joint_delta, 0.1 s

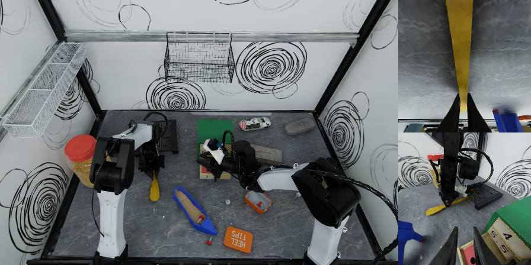R joints 33 109 51 39 -30 -9, 364 42 135, 40 87 -28, 91 -42 0, 26. L joints -9 128 93 -69 4 -14, 352 235 17, -25 -4 -97, 10 -100 2, 13. Camera -117 58 861, 64 -1 -76, 0 -100 1

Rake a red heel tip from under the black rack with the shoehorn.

R500500500500500500499 L497428408539488531487
